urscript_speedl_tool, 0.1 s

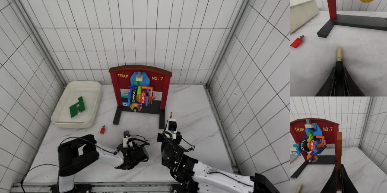R 116 633 370, 11 1 99, 99 1 -11, 6. L -101 869 382, -14 49 86, 99 1 15, 17. Camera 880, 0 76 64, 100 0 0

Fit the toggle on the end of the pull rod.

speedl(in_tool([0.000, 0.000, 0.000, 0.00, 0.00, 0.00]), a=5) # right
rq_move(255) # right
speedl(in_tool([0.049, 0.002, -0.027, -0.01, 0.01, -0.02]), a=5) # left
rq_move(255) # left
